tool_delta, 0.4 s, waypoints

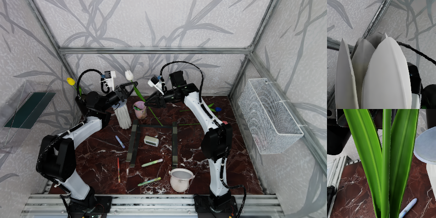R -81 563 507, -95 28 -11, 1 38 92, 30. L -135 481 547, 84 -31 44, 23 -53 -82, 0. Camera 885, 0 77 64, 100 0 0

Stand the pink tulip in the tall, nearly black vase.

R476509427481491532501 L554477502523506509500
